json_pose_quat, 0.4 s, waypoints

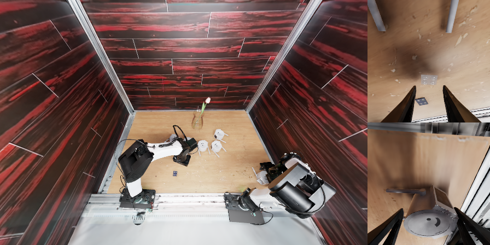R 138 -471 36, 0 0 -100, -100 -10 0, 93. L 205 56 29, -1 0 -100, -31 -95 0, 51. Camera -58 26 795, 63 4 -78, 5 -100 -1
{"right": {"position": [0.138, -0.471, 0.036], "rotation": [0.000, 0.741, -0.671, -0.003], "gripper": 0.093}, "left": {"position": [0.205, 0.056, 0.029], "rotation": [0.000, 0.987, -0.159, -0.003], "gripper": 0.051}}

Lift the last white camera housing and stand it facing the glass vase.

{"right": {"position": [0.139, -0.469, 0.027], "rotation": [0.000, 0.741, -0.671, -0.002], "gripper": 0.094}, "left": {"rotation": [0.000, 0.987, -0.158, -0.003]}}
